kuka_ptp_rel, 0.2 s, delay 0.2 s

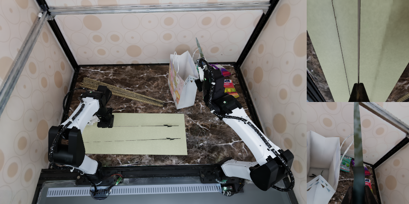R joints 26 70 69 -18 33 -18, 383 -219 354, 95 -14 -29, 1 -89 46, 17. L joints -9 88 64 -69 8 -98, 239 245 108, -5 -13 -99, 100 0 -5, 0. Camera -172 27 985, 53 -1 -85, -1 -100 0

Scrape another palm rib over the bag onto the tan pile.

R: GRIP(0.0)
L: PTP_REL {A1 -0.02, A2 0.02, A3 -0.02, A4 0.07, A5 0.00, A6 -0.03}
L: GRIP(0.0)
